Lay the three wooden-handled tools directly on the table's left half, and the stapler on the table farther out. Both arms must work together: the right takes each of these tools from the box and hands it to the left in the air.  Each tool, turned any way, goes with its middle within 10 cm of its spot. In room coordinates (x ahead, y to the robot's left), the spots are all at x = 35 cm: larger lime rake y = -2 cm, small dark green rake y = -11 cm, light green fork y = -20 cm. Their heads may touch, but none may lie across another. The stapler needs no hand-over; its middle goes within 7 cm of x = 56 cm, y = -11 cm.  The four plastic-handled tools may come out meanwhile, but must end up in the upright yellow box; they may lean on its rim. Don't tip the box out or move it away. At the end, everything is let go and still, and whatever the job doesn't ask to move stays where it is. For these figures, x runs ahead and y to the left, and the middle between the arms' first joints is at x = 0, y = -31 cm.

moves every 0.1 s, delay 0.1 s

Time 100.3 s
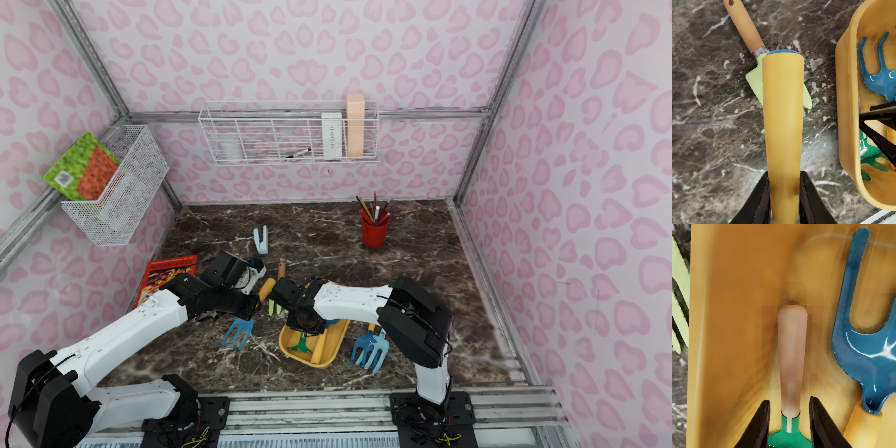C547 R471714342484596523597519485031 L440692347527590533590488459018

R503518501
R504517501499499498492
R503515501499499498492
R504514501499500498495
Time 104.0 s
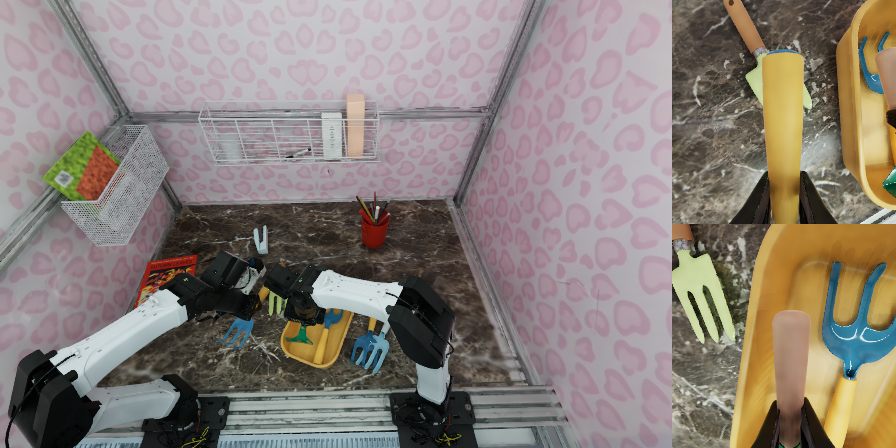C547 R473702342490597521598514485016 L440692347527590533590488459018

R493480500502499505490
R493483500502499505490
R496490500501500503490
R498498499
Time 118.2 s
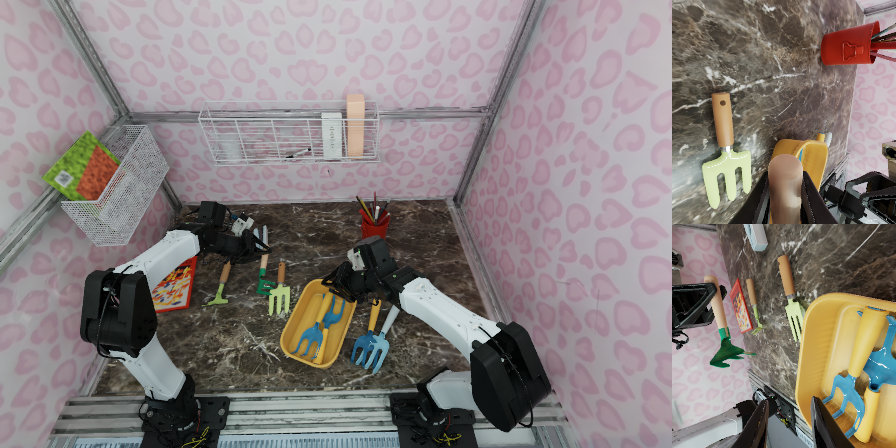C547 R489681354427563526560577480033 L442685386569568524569427506018

R543522477490510469500 L479530492490503531490
R544520477490510470500 L478529492490502531490
R546519478490511470500 L477528493490502531490
R546518478490511470500 L476527493490502531490
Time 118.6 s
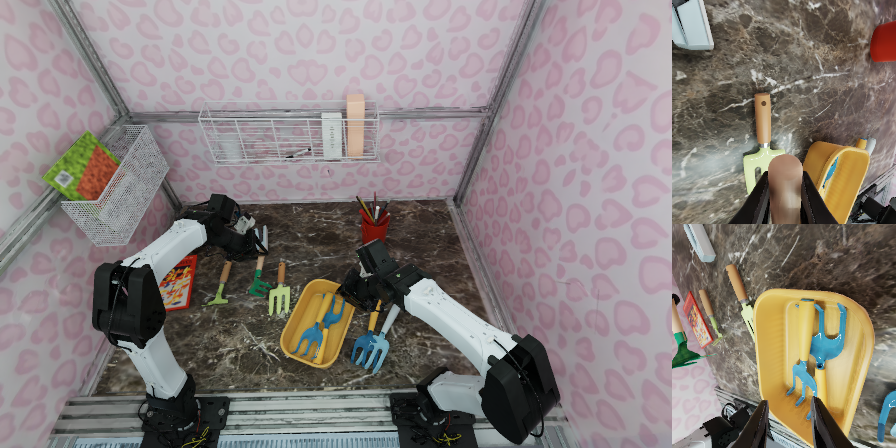C547 R500685348451583527577556469033 L437689387546586520587452507018

R546517477490512470500 L475526494490502531490
R547516477491512470500 L474525493490502531490
R548515477491513469500 L474524493490502532490
R549513477491513469500 L473523493490502532490
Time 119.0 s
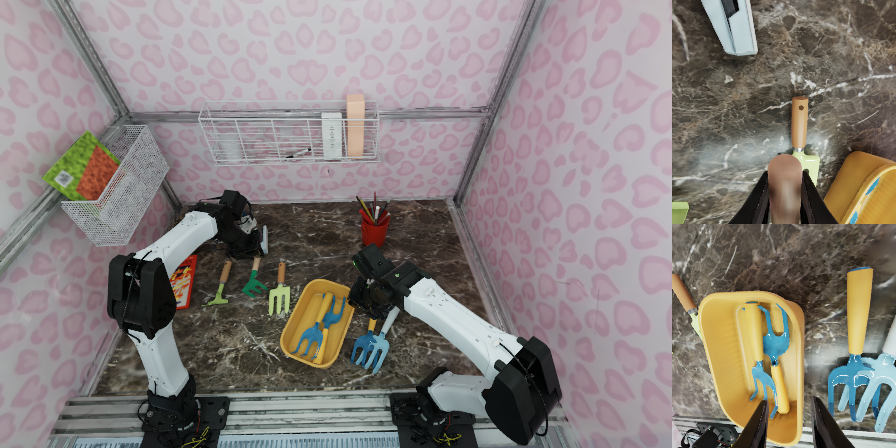C547 R509688343472593525585536462033 L433693388526595516596473507018

R550515478492513469495 L473523493491501532490
R551519478491514469495 L472522492491501532490
R544531485492511474500 L473521492491501530490
R537542491493509479500 L475519493491501528490
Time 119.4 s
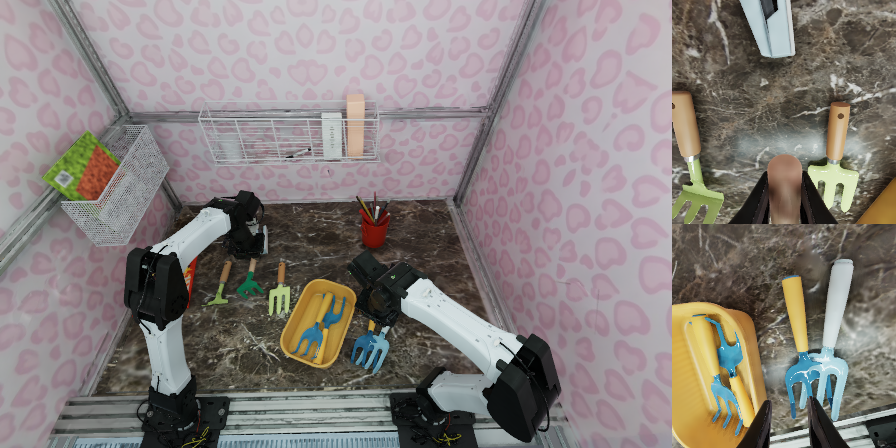C547 R520691339499597523587513452029 L428698390498599512600502505018

R532551495494507484500 L476518493492500526490
R522537498497505489500 L477527492492500524490
R515521502499504493500 L478537492493500523490
R509508502500503495500 L482545492493499518490
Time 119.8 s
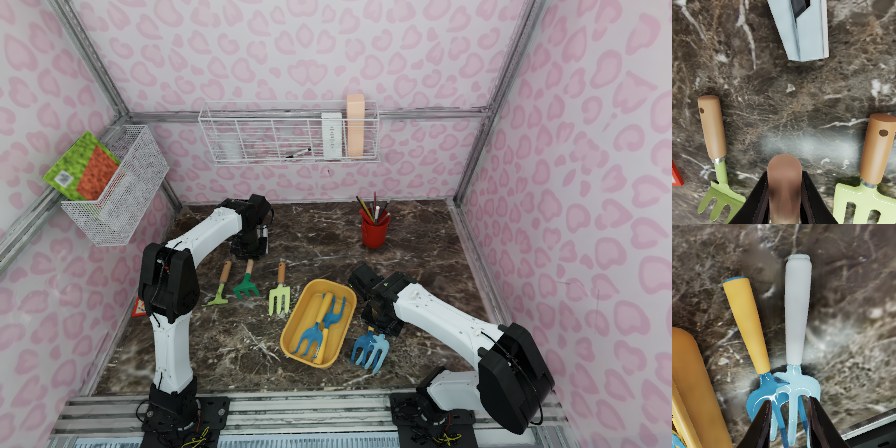C547 R526702337509598518586502449029 L425702391482598510598518504018

R510506500499503494500 L486551491494499513490
R512507497498503494500 L489542492495499509490
R512507496497503494500 L492530493497499507490
R511507496497502494500 L493518495498499506516
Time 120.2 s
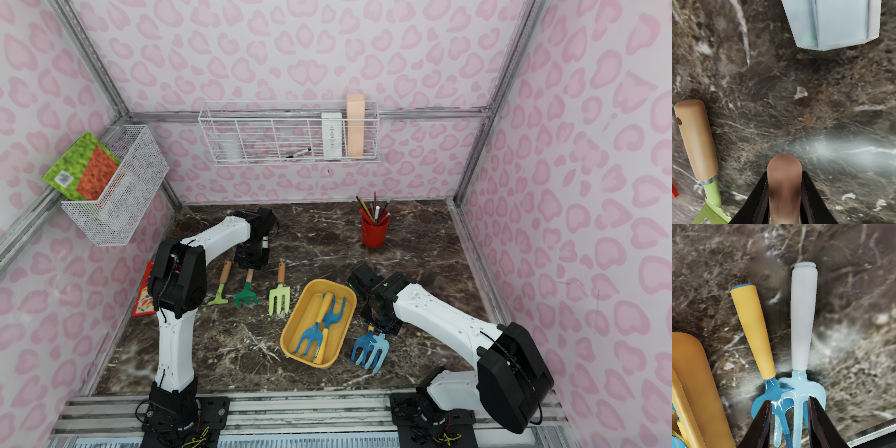C547 R526702338509597520586503449029 L422714390474596507596526503018

R509505496497502495500 L493513494497499506516
R507503495498501497500 L493512491496499506514
R505501496 L493511490495500506500
R503501497 L493511489494500506500
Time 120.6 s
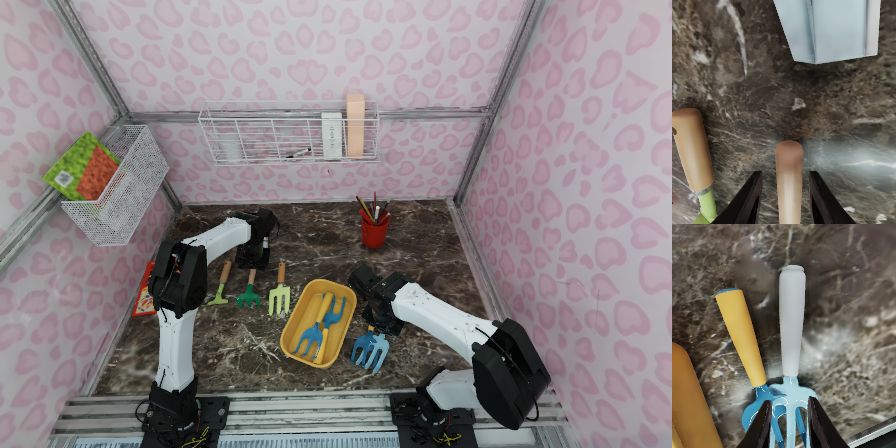C547 R528704337513597518585498448029 L423714391474596510596526504033

L492511488494500506500
L493511488494500506500
L494509489495499504500
L499493492497499503500
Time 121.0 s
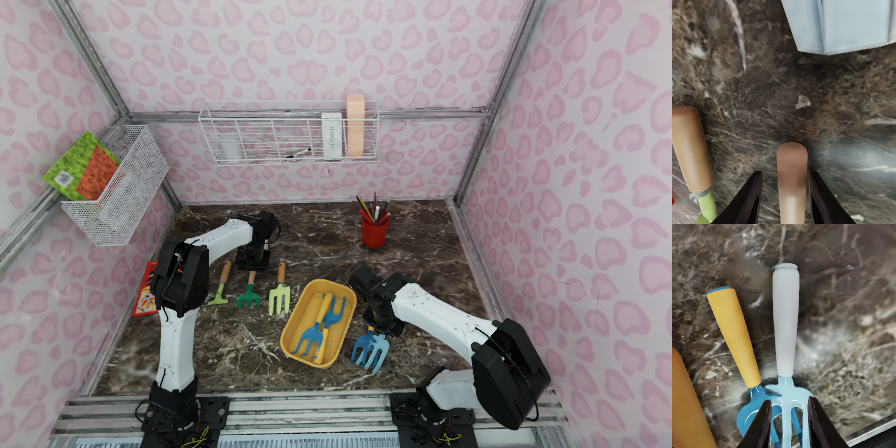C547 R528704337514597518585497447029 L421717389470595507595530503033

L504479495
L504465495
L504457497
L500455496
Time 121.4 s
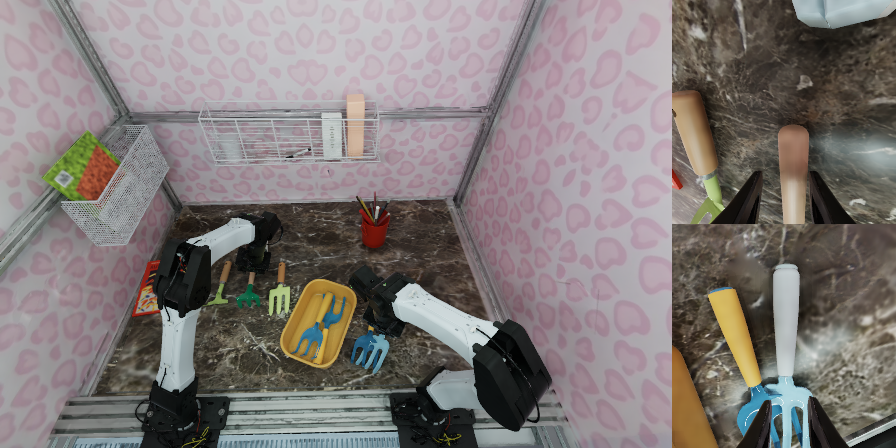C547 R528704337514597518585498447029 L422714387467594503595533502033

L498455495
L498457497503500498500
L498462498503500498500
L498467498503500498500
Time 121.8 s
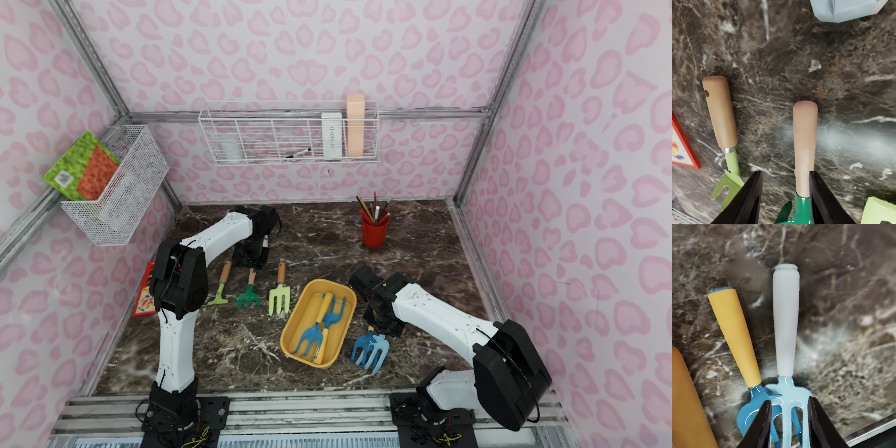C547 R528704337514597518585498447029 L422706386467594502594533502033

L499471499503500498500
L499472499504500498500
L499471501505500497500
L499471501505500497500
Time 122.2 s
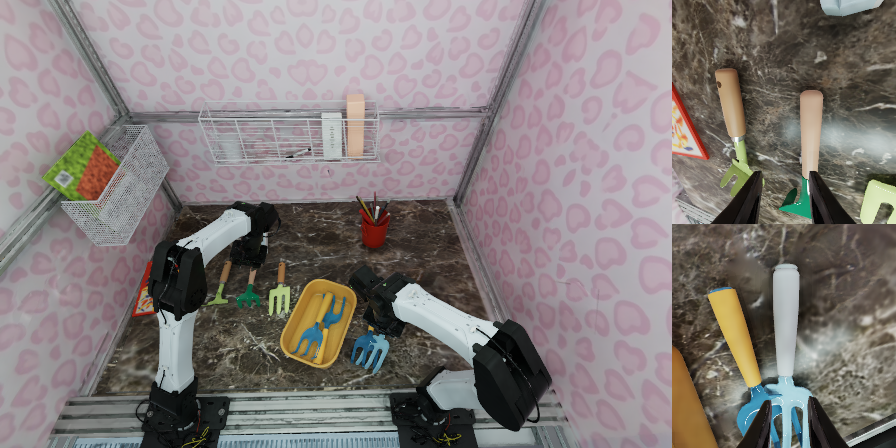C547 R528704337514597518585498447029 L421702384466594500594534501033

L499470502505500497500
L500474503505500497500
L500478503505500497500
L499480502504500497500
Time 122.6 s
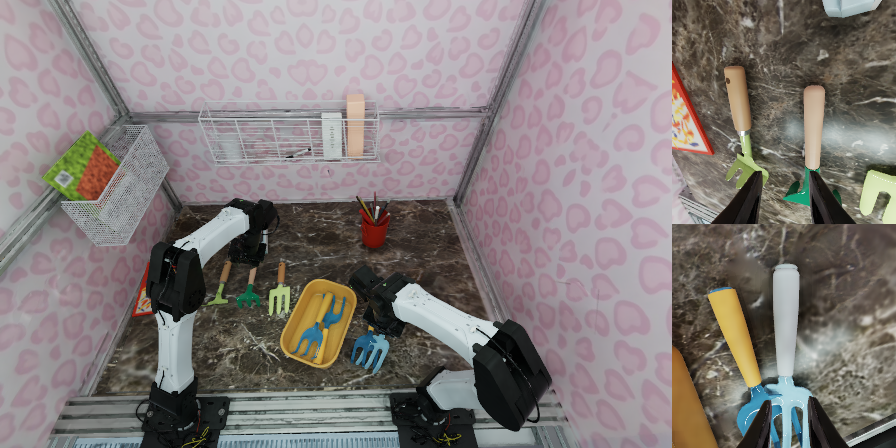C547 R528704337514597518585498447029 L421700384466594501594534501033

L500481503505500497500
L500481503505500497500
L500481504505500497500
L500483504504500497500
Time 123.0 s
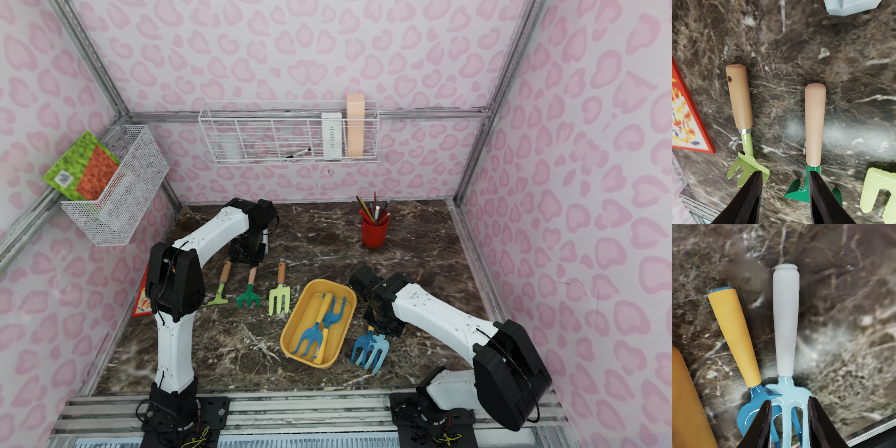C547 R528704337514597518585498447029 L421698384467594501594533502033

L501489503503500498500
L500497500
L500503499
L500504499
